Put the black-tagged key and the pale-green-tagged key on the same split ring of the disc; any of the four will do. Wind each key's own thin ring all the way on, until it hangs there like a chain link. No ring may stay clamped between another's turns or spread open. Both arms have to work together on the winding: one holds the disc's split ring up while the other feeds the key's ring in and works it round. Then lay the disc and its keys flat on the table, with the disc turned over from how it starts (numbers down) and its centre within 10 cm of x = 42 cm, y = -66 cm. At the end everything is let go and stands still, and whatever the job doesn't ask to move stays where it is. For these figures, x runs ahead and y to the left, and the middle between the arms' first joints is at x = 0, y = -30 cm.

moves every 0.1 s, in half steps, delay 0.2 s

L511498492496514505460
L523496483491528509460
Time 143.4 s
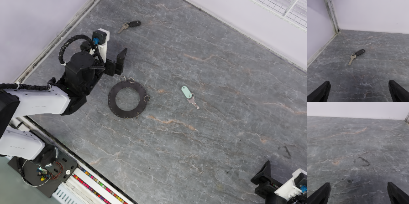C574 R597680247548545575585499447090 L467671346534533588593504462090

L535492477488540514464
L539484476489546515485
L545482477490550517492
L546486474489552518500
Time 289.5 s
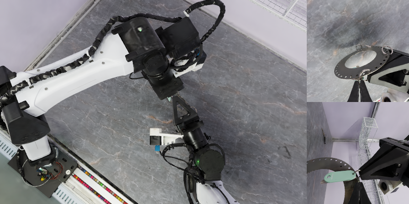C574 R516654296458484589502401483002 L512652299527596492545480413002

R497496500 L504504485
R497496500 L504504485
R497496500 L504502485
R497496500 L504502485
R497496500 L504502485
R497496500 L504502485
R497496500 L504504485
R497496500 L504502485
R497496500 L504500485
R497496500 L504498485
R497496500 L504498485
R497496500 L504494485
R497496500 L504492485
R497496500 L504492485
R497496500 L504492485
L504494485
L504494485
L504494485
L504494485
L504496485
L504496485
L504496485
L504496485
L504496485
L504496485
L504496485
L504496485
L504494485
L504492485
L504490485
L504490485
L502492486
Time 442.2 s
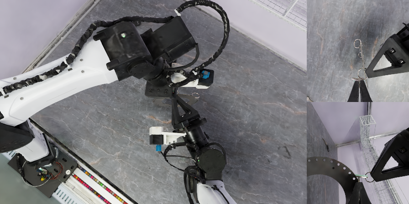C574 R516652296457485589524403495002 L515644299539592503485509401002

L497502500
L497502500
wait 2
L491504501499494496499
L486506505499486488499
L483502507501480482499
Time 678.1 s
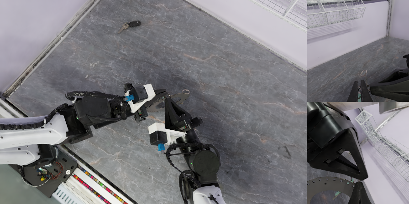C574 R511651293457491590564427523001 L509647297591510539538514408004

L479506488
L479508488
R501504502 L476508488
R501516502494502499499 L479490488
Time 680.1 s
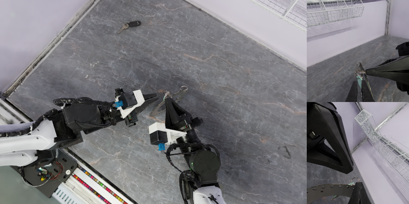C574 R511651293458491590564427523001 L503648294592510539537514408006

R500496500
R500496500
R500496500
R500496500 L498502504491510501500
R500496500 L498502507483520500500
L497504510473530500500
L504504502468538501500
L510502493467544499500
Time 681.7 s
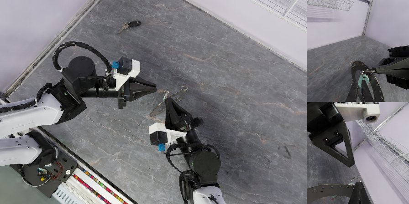C574 R511650293458490590564427522001 L503649301599515501504480402006

L509502489466546498500
L509500489468544496500
L508500487468544496500
L507500485469544498500
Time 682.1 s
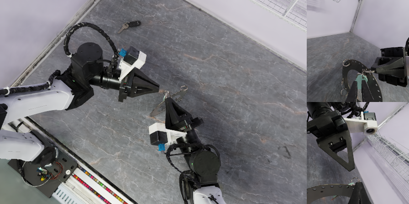C574 R511650293458490590564427522001 L504651301597512481486463408006

L506500488467544499500
L502498489477532499500
L497500490484522499500
L494498492490514500500
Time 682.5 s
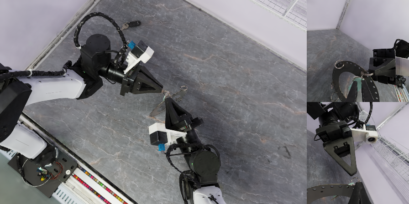C574 R511650293457490590564427522001 L507652301592506462470450419006

L495502496494508502500
L497508500494506502500
L498508501495504504500
L500508503495504504500
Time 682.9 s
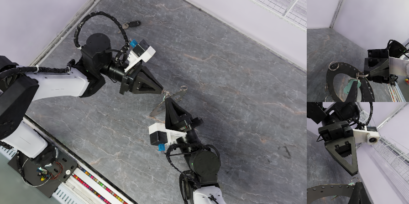C574 R511650293457490590564427522001 L506650299590504457464448422006

L500506503
L500506503
L500508500
L500506500
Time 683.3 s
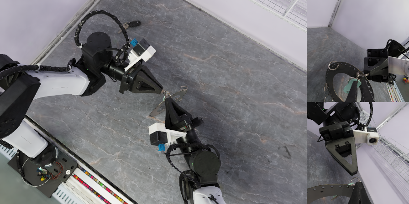C574 R511650293457490590564427522001 L506650299589503455463447424006

hold
hold
hold
hold
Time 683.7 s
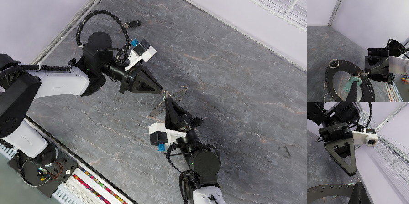C574 R511650293457490590564427522001 L506651299589504455464445425006

hold
L503500498503498498500
L505502496506498498500
L508502494508496497500
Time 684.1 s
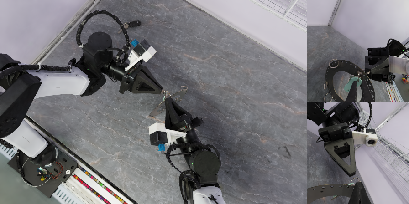C574 R511650293457490590564427522001 L506651299589504455464446424006

L511504495510496497500
L511504495509494499500
L511504492509494499500
L509502491507496500500
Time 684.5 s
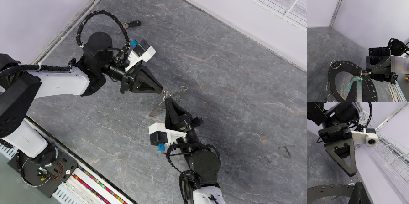C574 R511650293457490590564427522001 L506652300590504456464449422006

L506500491506496498500
L502498493
L501496492
L501494492
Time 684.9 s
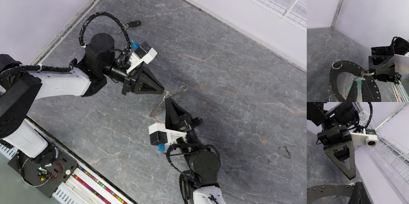C574 R511650293457490590564427522001 L507653300590506457465451420006

L501496492
L500494490
L500494493
L499492496
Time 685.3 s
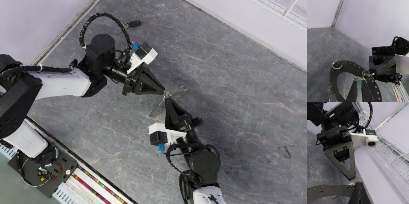C574 R511650293457490590564427522001 L508653299591506458466451420006

L499492498
L499496498
hold
hold
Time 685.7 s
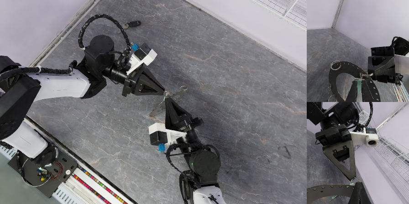C574 R511650293457490590564427522001 L508652299591505459466452419006

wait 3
L497500500
L498500497
L496498495
L496498495
L498498497
hold
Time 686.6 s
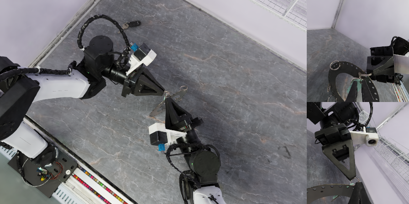C574 R511650293457490590564427522001 L507652299591505459466453419006

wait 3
L502500499
L503500498
L503500498
L503502498
L504502499
L506502498
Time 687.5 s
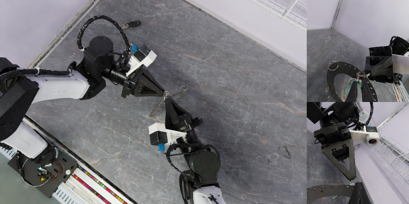C574 R511650293457490590564427522002 L507652298591505458465453419006

L504502499
L504502499
L503502500
L504502499
L503502500
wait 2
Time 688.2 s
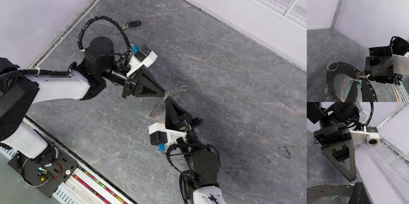C574 R511650293457490590564427522002 L508652297591505458465453419006

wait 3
L500502503
L496502505
L496502505504506512500
L496502505509512523500
L496496505512518531500
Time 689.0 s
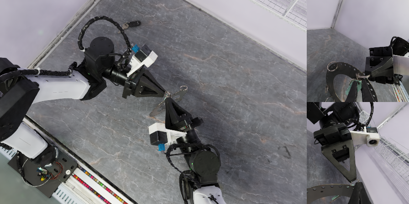C574 R511650293457490590564427522002 L508652297591506458466452419006

L490496500514522537500
L481512491512524543500
L477520485509526550500
L474524482505522544500
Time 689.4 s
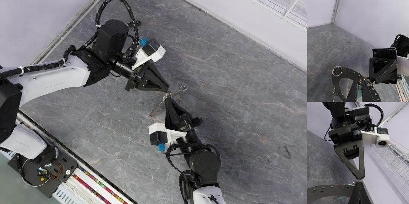C574 R511650293457490590564427522002 L510649300587518455465456417006

L472530476499518536500
L469528471493512525500
L471524474490508517500
L481514484493504510500
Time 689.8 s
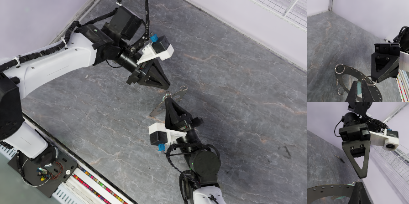C574 R511650293457490590564427522002 L510650301580533450465457416006

L487508489492502506500
L491504494494502505500
L494502495494502502500
L496500498
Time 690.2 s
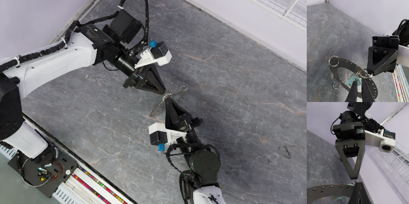C574 R511650293457490590564427522002 L508652299577536448466454418006

hold
L501494502
L502492503
L504492502
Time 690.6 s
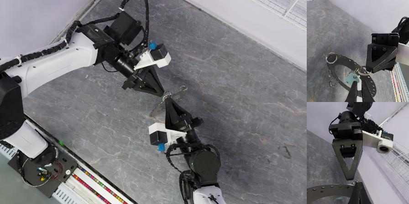C574 R511650293457490590564427522002 L507653298576537446466452419006

L503492500
L502496499
hold
hold
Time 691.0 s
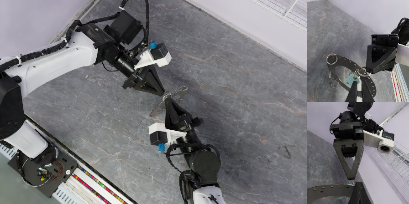C574 R511650293457490590564427522002 L507652298576537446466452419006

hold
hold
hold
R500500500500498500499 L497500502
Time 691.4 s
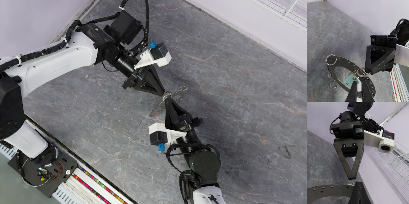C574 R511650293457490590564427522002 L507652298576536446465452419006

R500500500500496500499 L495500504
R500500500500492500499 L494498505
R500500500500488500499 L491498504
R503500500500484500499 L492496506
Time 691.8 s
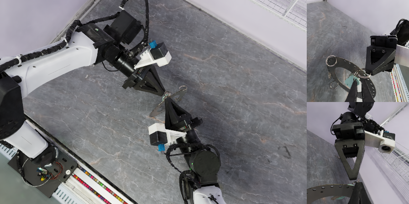C574 R510650293456490589564427523002 L507652298576535446465452419006

R504502502498480501499 L494498505497502500500
R502502499498476501499 L496498505497504500500
R500502497498472501499 L496500505494506499500
R498504497498470501499 L495500504494506499500
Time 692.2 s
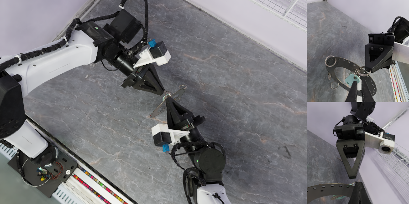C574 R511650293451490587562426526002 L507652298576535446465452420006

R498504497498468501499 L493498500494506499500
R496504495498466501499 L493498498494506499500
R497502492498466501499 L494498499494504499500
R497502492498466501499 L494498499493504498500
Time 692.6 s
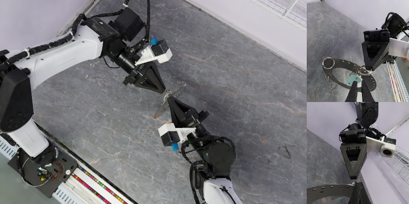C574 R512650294439489579558427535001 L508652300575533443462451422006

R497500492498466501499 L494498499493504498500
R497502492498468501499 L494498502493506498500
R497504492496470501499 L494496502494506499500
R497506492496474501499 L493496500493506500500
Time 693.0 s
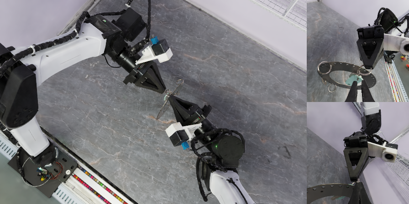C574 R513649294429489570553427542001 L508652300574531441460450423006

R498508494496478501499 L490498497493506500500
R501510494496484501499 L492498496492504499500
R502512496494488502499 L492498496490504500500
R503510498494494502499 L490498497493504500500
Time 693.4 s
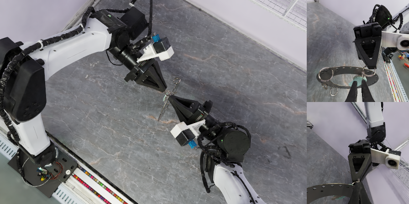C574 R512649293420488559547426548001 L508652301572529437456449426006

R503508500494496502499 L492496499494502502500
R504510502494500502499 L490496497
R505510504494500502499 L489496495
R505510504494502502499 L493498498
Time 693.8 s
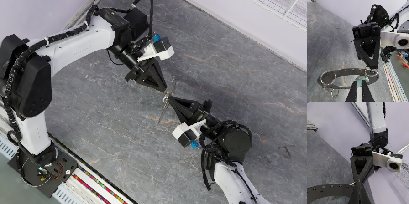C574 R512649293418488555545426550002 L508652301572527436454448427006

R504508502 L496498498
R501504502
hold
hold
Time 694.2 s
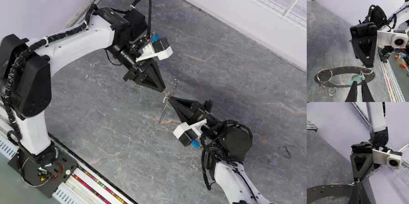C574 R513649293418488556545427552002 L507652300571527435455446428006

hold
hold
hold
hold
hold
